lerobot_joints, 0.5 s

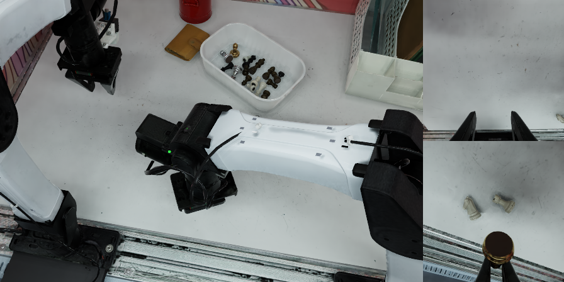R joints 73 114 88 -65 -1 46, 106 52 71, -1 -1 -100, 45 -89 1, 12. L joints -1 94 76 -72 0 1, 289 299 129, -1 0 -100, -2 -100 0, 41. Camera -121 3 717, 48 8 -87, 17 -98 1
{"right_j1.pos": 73.2, "right_j2.pos": 114.5, "right_j3.pos": 87.9, "right_j4.pos": -64.6, "right_j5.pos": -1.0, "right_j6.pos": 46.1, "right_grip.pos": 13, "left_j1.pos": -1.1, "left_j2.pos": 94.0, "left_j3.pos": 75.7, "left_j4.pos": -71.6, "left_j5.pos": 0.0, "left_j6.pos": 0.9, "left_grip.pos": 46}

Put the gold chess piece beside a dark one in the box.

{"right_j1.pos": 72.0, "right_j2.pos": 114.2, "right_j3.pos": 88.5, "right_j4.pos": -65.2, "right_j5.pos": -0.4, "right_j6.pos": 42.4, "right_grip.pos": 0, "left_j1.pos": -1.7, "left_j2.pos": 93.6, "left_j3.pos": 75.3, "left_j4.pos": -71.6, "left_j5.pos": 0.0, "left_j6.pos": -0.6, "left_grip.pos": 41}
